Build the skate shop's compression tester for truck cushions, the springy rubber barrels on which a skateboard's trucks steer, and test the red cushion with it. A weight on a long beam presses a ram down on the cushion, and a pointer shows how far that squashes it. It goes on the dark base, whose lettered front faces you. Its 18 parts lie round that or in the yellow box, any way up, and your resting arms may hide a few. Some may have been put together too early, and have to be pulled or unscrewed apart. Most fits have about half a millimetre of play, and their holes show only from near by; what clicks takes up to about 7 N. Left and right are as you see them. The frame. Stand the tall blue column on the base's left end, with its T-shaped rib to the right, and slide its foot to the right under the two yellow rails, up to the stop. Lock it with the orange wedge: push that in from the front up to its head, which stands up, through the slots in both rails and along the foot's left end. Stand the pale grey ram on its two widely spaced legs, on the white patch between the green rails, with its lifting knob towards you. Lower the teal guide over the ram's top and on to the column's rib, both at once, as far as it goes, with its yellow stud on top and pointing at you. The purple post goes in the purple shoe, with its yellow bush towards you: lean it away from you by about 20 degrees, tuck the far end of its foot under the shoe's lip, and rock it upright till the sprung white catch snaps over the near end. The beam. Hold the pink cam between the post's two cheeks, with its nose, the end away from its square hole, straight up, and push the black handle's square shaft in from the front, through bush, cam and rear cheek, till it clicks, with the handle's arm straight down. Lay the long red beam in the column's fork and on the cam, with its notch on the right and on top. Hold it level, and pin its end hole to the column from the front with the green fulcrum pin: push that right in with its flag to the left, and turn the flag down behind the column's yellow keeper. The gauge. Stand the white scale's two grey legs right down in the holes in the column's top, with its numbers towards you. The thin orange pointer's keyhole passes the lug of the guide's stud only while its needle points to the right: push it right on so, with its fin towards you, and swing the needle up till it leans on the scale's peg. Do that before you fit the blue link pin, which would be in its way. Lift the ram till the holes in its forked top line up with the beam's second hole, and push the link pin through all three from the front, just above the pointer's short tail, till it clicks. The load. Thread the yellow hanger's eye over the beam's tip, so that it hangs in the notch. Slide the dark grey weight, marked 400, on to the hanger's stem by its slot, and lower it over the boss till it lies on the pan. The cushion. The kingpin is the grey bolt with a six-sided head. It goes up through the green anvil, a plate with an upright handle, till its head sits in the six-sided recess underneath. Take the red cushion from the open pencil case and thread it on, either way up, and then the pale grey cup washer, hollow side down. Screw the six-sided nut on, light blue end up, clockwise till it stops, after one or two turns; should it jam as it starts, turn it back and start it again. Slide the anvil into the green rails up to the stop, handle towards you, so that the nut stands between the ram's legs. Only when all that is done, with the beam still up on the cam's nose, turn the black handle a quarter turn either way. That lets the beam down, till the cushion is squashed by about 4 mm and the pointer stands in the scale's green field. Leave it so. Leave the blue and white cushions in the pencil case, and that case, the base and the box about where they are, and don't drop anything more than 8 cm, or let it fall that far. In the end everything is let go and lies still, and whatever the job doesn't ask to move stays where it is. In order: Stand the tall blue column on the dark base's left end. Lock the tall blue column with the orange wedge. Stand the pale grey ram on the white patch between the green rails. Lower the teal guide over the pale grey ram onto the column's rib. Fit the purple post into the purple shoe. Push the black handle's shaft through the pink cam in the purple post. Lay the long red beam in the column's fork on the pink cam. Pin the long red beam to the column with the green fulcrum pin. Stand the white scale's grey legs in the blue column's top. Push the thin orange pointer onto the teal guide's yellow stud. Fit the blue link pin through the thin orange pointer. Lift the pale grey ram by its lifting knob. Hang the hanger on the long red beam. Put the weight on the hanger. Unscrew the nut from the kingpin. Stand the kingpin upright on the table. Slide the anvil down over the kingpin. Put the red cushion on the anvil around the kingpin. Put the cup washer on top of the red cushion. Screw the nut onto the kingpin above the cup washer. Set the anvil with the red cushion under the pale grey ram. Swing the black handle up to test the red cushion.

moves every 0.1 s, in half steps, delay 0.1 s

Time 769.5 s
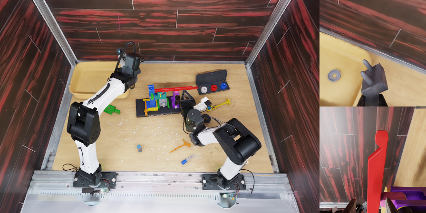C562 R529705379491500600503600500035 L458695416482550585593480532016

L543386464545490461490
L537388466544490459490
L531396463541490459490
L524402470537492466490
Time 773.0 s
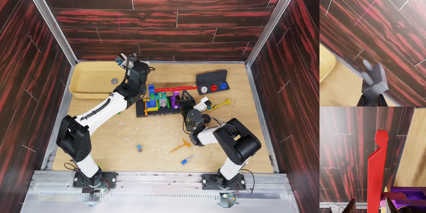C562 R529705379491500600503600500035 L471673402489523597575438524016

hold
hold
L514488477508500485490
R500500500 L526478454517500471490
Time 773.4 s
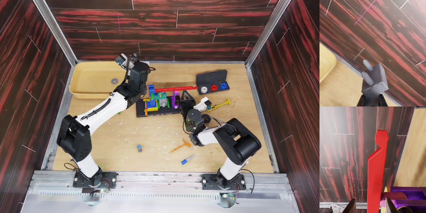C562 R529705379491500600503600500035 L471674402489524597575438524016

R500498500 L533468432523500460490
L525456420528496450490
L510438420532494443490
L500434424532492438490
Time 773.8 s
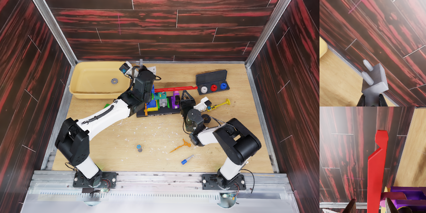C562 R529705379491500600503600500035 L479674393496519598566427517016

L495442423529492438490
L493450425527492437490
R495470494501494501540 L489460432522494444490
R489440485504490504540 L484466438519494447490
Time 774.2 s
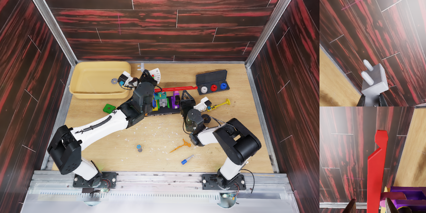C562 R529705379491501600503600499044 L483668382499508600544411508016

R485412481507488507524 L481468444516494453490
R480402475507484510500 L481472447515496454490
R476412476505482509500 L481476447513498455490
R473420476501480507500 L479480448513498455490
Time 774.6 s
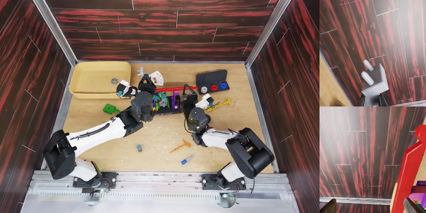C562 R527692376487495599499600505078 L483665373500502600525403502016

R478452485498484504500 L480484464510498466490
R474450481500482506500 L480486464510498466490
R473446473503480506500 L479488460509500465490
R469424466507476510500 L481490450509502462490
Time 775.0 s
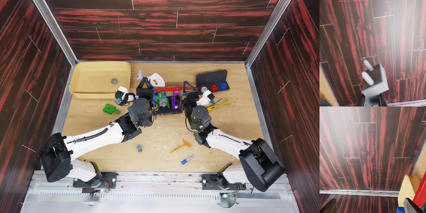C562 R525683373481493598496600506078 L482663369500498600511401498016

R468408459511472515500 L478490447507502458490
R465410453512468516500 L475490449508502455490
R465428453509468513500 L474492454507502458490
R457440444511462515500 L472496449508502452490
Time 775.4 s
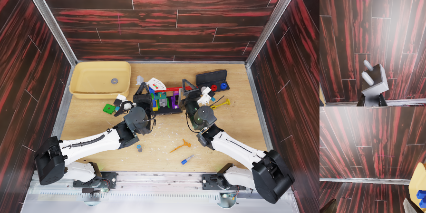C562 R521670366468487594488599510078 L481662360501494600492400494016

R453444437513458518500 L470498444506504448490
R448456428516452520500 L467500441505506444490
R445468423517450522500 L461500440505506441490
R442486423519450521500 L460502445504506439490
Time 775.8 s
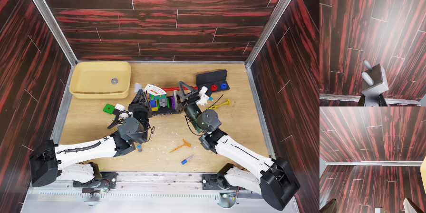C562 R514663358452478585479597513078 L479662352503491600470405492016

R440490422520448522500 L460506445504506439490
R441488427523452522500 L469506463503504456490
R445488437522456521500 L477504481501500472490
R453482443520462519500 L483502494501500483490
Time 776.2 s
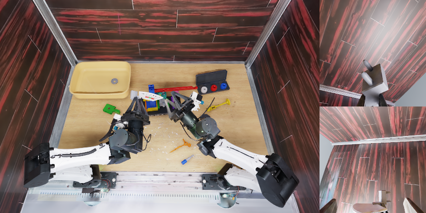C562 R506665349437471572470595512078 L475662345503489599449415492016

R464474452519468518500 L490504495500500492490
R471472459518474516500 L493506495
R476476468514480515500 L493506495
R480480472511482512500 L496508496
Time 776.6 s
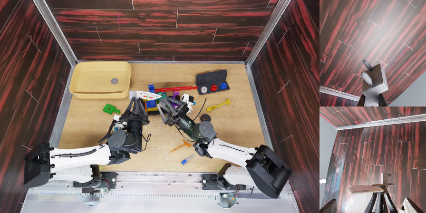C562 R498665343428462558462591512078 L474662344501488599443418491016

R484480477509486510500 L497504497
R484480480509486510500
R482482481508486509500
R484482482508486509500
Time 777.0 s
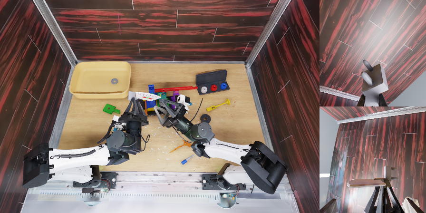C562 R495665340426459553459590512078 L473662344501488599442419491016

R488478484508490509500
R492476488508492509500
R496476490507494507500
R499478493507496507500
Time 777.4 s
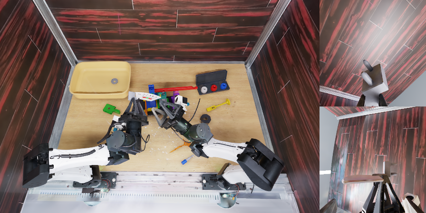C562 R493665339424457550457590512078 L473662344501488599442419491016

R497480494505496506500
R499480496505496506500
R499486496504498504500
R500492497
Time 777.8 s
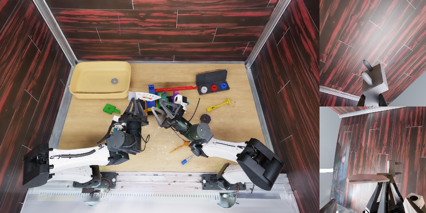C562 R493663338425455548455588513078 L473662344501488599442419491016

hold
hold
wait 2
R481488512499498499500
R465476524
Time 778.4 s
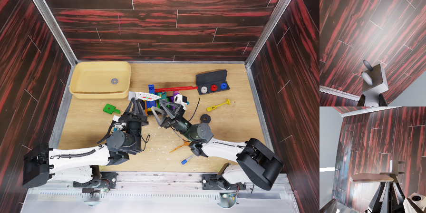C562 R493662338425453547454588514078 L473662344502488599443419491016

R459476527
R467492520496498496500
R477508516495498494500
R481510515495500494500
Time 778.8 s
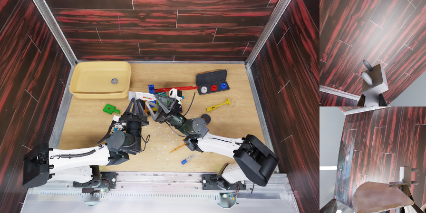C562 R488657341425451546452587514078 L473662344502488599443418491016

R482506513495500494500
R481502512496500496500
R483502511
R485506511
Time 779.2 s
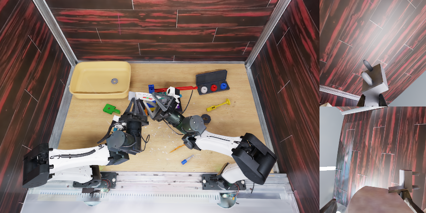C562 R486656342425452545453587514078 L473662344502488599443418491016

R491512508496502496500
R495512507496502496500
R497510506
R498510507
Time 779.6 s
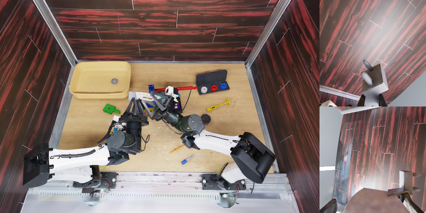C562 R484656343425452545453587513078 L473662344502488599443418491016

R498510507
R500508506
R500504506
R500502503
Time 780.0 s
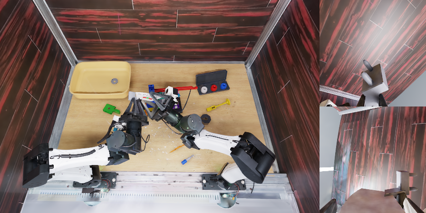C562 R484657343424454546454588512078 L473662344502488599443418491016

hold
hold
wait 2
R501498501501500501495
R501498501501500501495
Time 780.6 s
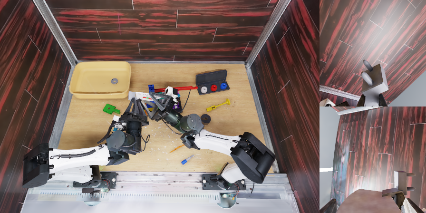C562 R484657343424455546455588512078 L473662344502488599443418491016

R501498501501500501494
R501498499501500501494
R501498499501500501494
R501496499501500501494
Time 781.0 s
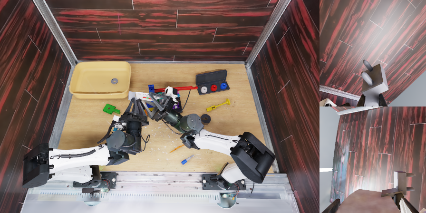C562 R484657343424455546455588512068 L473662344502488599443418491016

R501498499500500500494
R501500501500500500494
R500500500500500500494
R500500500500500500494
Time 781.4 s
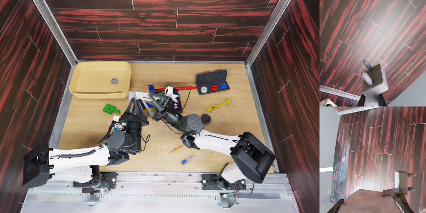C562 R484657343424454546454588512060 L473662344502488599443418491016

R499500499500500500494
R500500500500500500495
R500500500500500500495
R500500500500500500507
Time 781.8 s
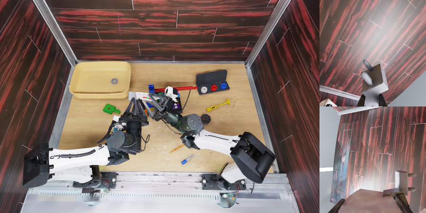C562 R484657343424454546454588512059 L473662344502488599443418491016

L501500499500500500514
L501500499500500500514
L501500499500500500512
hold
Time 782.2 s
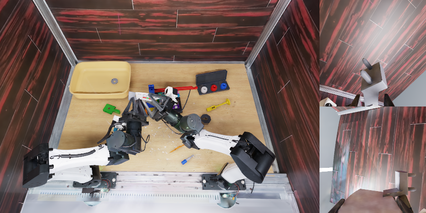C562 R484657343424455546455588512059 L473662344502488599443419491028

R501496499
R501496499
R501496499
R501496499
R501496499
R501496499
R501496499
R501496499
R501496499
R501496499
R501496499
R501496499
R501496499
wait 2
L499504484
L498506469
L496508457
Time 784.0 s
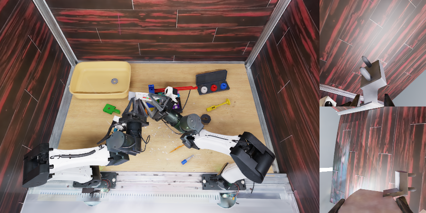C562 R483657343424455546454588512059 L474662342503488599442419492028

L490510457
R527514505499500496500 L486506473500494500500
R551532511496498490500 L484502488499494499500
R548532508496498490500 L482498498499494499500
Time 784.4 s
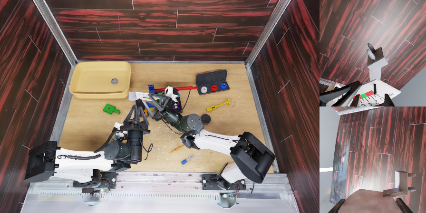C562 R485658344424455546455589512059 L475663336505487599443418492028

R540528526494494484500 L489500500
R525524545491488478500 L492500500
R524530562487486471500 L494502500
R516522550488488478500 L496502501
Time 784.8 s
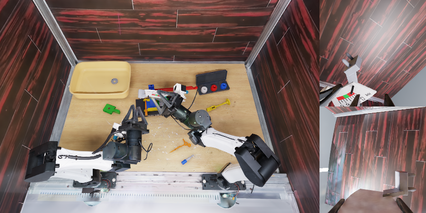C562 R492660348422459547460591513059 L474663336503488599442419491028

R502522550487484477500
R493530558484482474500
R493532578483484470500
R497536565483490475500
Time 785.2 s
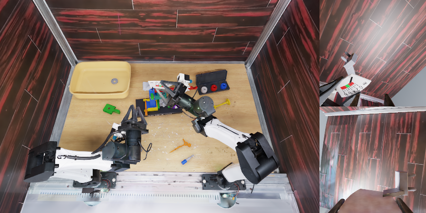C562 R496659358417467544469594511059 L473663336502488599442419491028

R496552561483490472500
R495564562483488472500
R497564573484488471500
R502558561484492477500
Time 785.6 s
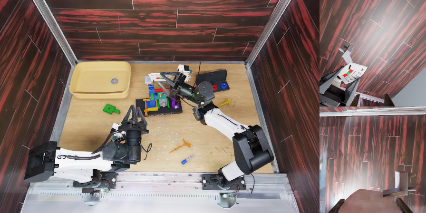C562 R497662371412480543480598506059 L473663336503488599443418492028

R503560541487494480500
R500558527488494484500
R499558525491494487500
R502550523491496490500
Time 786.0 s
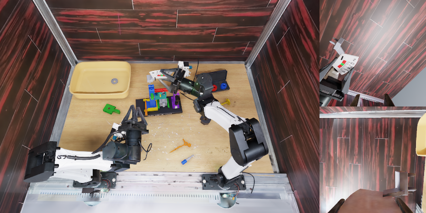C562 R498667378410488542488599503059 L473663336503488599443418492028

R502544517493498493500
R501536510495498494500
R500534506
R500530506
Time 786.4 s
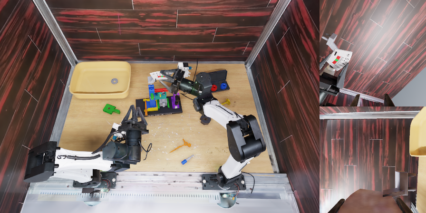C562 R498673380409492541492600501059 L473663336503488599443418492028

R501532504
R501534504
R503538503
R503542503
